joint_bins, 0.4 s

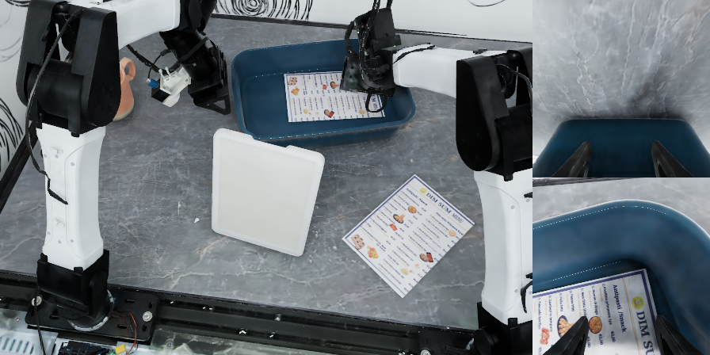R joints 22 134 97 -15 11 21, 552 -116 30, 63 4 -77, -2 -100 -7, 64. L joints -11 125 99 -56 18 -115, 432 170 61, 6 -34 -94, 97 23 -1, 55. Camera -141 9 708, 52 7 -85, 13 -99 0

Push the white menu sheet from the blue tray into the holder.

128 128 128 128 128 128 180 128 128 128 128 128 128 157
